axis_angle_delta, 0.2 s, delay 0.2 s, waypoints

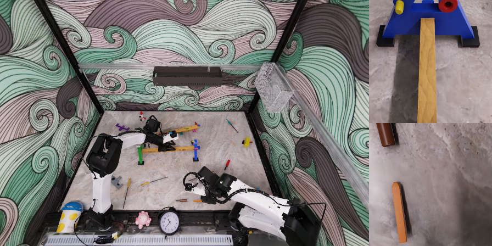R 117 -158 55, 15 22 -97, 98 -14 12, 31. L 385 4 72, 4 -77 -64, -100 -6 1, 36. Camera -134 -53 896, 65 -1 -76, 0 -100 1

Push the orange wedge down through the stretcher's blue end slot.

right position: -2.4 -0.4 -0.2; rotation: -0.17 0.80 0.58 9.1; gripper: 3.1
left position: 0.1 0.0 0.0; rotation: 0.08 0.13 0.99 0.5; gripper: 3.7
